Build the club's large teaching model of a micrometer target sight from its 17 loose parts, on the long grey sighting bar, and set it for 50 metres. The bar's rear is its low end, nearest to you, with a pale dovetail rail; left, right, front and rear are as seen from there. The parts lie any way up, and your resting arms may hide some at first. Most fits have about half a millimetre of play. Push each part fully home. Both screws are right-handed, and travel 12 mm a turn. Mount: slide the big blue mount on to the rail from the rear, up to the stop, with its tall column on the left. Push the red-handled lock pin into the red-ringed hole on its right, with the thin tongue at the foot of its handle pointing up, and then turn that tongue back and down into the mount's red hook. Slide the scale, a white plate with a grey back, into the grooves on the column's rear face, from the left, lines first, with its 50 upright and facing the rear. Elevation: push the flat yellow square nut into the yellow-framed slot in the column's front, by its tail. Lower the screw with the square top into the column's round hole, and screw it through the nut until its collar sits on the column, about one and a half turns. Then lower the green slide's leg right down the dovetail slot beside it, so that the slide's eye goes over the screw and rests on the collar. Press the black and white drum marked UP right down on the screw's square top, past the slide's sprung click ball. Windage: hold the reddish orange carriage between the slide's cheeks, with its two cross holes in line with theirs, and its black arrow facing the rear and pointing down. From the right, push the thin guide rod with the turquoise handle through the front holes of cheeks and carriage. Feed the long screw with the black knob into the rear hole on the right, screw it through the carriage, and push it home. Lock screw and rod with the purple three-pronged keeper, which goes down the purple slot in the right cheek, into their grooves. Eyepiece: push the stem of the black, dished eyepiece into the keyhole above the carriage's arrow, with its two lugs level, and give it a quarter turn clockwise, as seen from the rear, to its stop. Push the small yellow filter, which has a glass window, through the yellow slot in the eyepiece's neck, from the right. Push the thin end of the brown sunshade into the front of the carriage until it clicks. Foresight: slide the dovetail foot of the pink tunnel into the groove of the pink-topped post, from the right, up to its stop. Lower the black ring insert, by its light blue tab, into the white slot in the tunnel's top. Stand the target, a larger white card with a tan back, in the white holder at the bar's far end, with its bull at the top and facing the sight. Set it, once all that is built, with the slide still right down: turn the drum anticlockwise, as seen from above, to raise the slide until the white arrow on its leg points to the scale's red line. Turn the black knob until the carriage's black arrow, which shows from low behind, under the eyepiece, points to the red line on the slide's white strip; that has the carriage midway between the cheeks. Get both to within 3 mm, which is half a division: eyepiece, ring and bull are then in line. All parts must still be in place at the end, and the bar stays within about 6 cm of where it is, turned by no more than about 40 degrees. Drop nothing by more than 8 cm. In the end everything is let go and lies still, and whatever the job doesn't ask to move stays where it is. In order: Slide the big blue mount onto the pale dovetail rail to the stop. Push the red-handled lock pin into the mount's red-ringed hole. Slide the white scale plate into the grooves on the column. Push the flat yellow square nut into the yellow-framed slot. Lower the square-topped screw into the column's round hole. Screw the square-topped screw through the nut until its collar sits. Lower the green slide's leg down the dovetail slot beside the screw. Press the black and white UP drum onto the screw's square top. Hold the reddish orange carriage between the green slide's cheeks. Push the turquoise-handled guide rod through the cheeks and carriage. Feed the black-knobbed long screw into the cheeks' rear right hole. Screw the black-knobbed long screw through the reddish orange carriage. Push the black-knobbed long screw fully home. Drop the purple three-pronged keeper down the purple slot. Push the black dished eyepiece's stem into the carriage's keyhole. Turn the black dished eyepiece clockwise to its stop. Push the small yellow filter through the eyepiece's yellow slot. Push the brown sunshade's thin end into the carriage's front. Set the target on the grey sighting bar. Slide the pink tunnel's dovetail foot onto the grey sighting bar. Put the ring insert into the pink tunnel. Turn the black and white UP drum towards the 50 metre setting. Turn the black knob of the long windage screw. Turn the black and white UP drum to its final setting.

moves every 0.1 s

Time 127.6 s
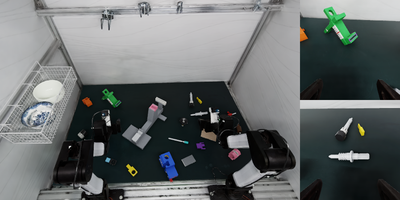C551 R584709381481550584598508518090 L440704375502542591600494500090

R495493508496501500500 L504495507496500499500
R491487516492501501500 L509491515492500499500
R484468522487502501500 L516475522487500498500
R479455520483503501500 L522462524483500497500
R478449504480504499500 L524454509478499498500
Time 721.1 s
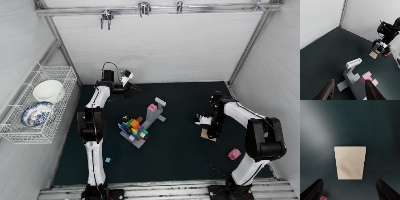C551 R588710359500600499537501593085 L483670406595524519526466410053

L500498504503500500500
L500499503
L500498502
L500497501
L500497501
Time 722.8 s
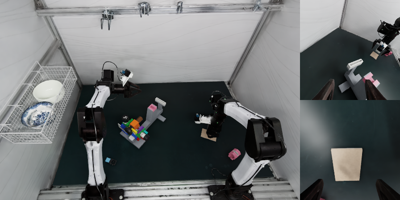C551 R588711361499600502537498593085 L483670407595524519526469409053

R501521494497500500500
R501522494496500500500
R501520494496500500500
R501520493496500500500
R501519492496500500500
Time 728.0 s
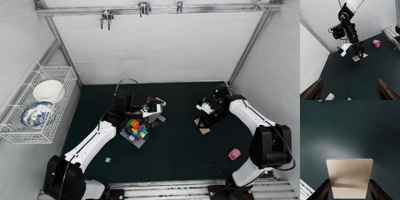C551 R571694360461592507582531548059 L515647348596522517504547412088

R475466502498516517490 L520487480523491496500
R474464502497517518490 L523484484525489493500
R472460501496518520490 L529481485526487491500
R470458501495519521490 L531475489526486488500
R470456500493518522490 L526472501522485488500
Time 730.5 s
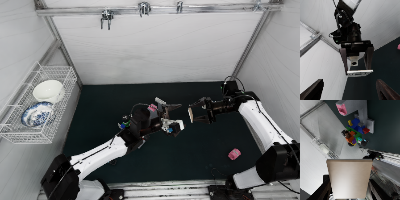C551 R546654352408540505529574439059 L533640342593501537523575438088

R490469489499498509490 L500503501
R490468489500498509490 L500503501
R491470490501498508490 L500503500
R492472491503497507490 L500503500
R493475492505497506490 L500503500
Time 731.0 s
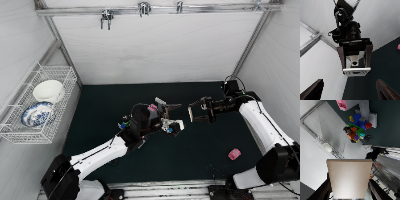C551 R545651351407536504524571434059 L533640342593501537523575438088

R493476493505497506490 L500503500
R494478493505497505490 L500502500
R494478493505497505490 L500502500
R495481493505497505490
R496487495504498503490
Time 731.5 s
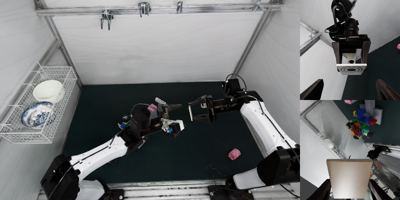C551 R544646350406533504523573436059 L533640342593502537523575438088

R498494498
hold
R500501502
R500502502
R500502502
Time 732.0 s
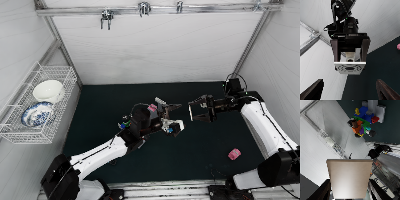C551 R544644349405531503522575438059 L533641342593502537523575438088

R500502502
R500502501
R501502501
R501502501
R500502501
R500502501
R501502501 L508500503
R501502501 L514500505
R500502501 L517499506
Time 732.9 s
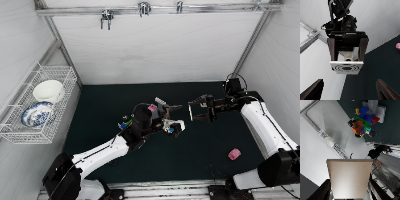C551 R544644349405531503522575438059 L535643342593504536521574437088

R500502501 L517494505
L514488504502499498500
L513486504502499497500
L513486504502500497500
L510489504502500497500
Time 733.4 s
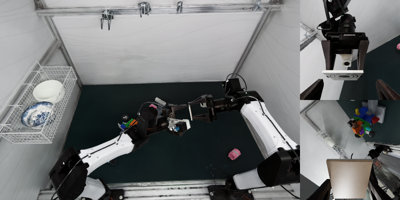C551 R544645349405531503522575438059 L540643344593505536521574436088

L510489504502500498500
L511488503502500497500
L510487503502500497500
L508489502502500497500
L505489502502500497500
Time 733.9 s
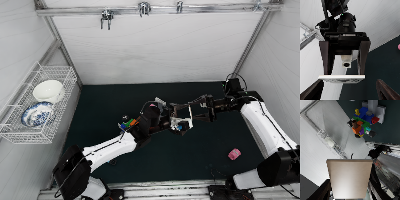C551 R544645349405531503522575438060 L542644345593506537521574436088

L504488501502500497500
L504487501502500497500
L504487501503500497500
L504489500502501497500
L502494500
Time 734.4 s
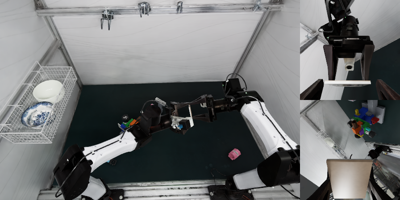C551 R544645349405531503522575438060 L542641345593503537523575437088

L501498500
hold
hold
hold
hold
hold
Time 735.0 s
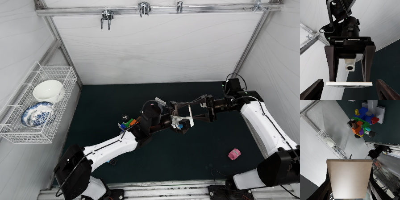C551 R544645349405531503522575438060 L543641345593502537523575438088

L500500500500500500460
L500500500500500500460
L500500500500500500478
L500500500500500500488
L500500500500500500488
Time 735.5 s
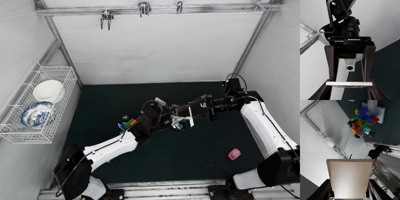C551 R544645349405531503522575438060 L543641345593502537523575438060

L500500500500500500488
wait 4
R500500500500500500529
R500500499500500500529
R500500499500500500520
hold
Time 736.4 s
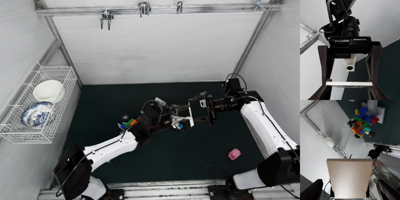C551 R544645349405531503523575438087 L543641345593502537523575438060

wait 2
R506498500
R512497500
R520494500 L490499499
R526494500 L480499498499499500490
R531495498503501500500 L467499502495496499490
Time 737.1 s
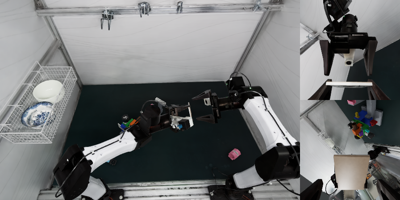C551 R549643351406533505523576439087 L541640345593502537524574437060

R532496496507500499500 L456500506490494499490
R525496494508499500500 L461502507489494499490
R516501496511497498500 L464509511485493499490
R509509499512495496500 L466518515481493500490
R506510501511496496500 L471522515482493501490
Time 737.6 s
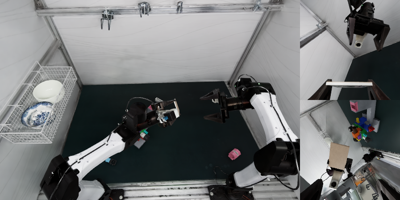C551 R557643351407535508527583451087 L526638351588502547535565432060

R506514505513495494500 L470523518481492501490
R505518507516494493500 L470524518480491501490
R505517507513495494500 L475521515483493501490
R504519509515495493500 L475522518483491501490
R504521511517494493500 L476522521482491501490
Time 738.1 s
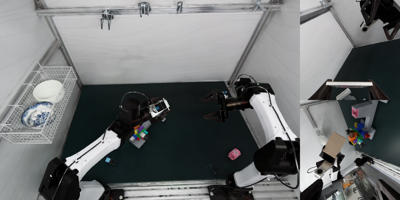C551 R558646353409540509535588468087 L516644359582511556544551426060

R504519510514495494500 L479518519485492501490
R502519510516494493500 L480519524484490501490
R501519511518493492500 L482522528483490500490
R500518509515494493500 L484520525485491501490
R500518511516494493500 L484522529484489501490
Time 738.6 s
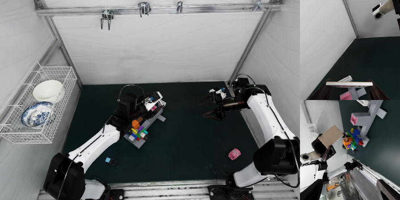C551 R558651356411544511543589488087 L509649370575521563553537424060

R500519512518493493500 L486523531483488501490
R500517510516494494500 L488519528486490501490
R500517511518493493500 L489522531485489501490
R500518513520492492500 L490524532484489501490
R499519514523490491500 L494522534484488500490
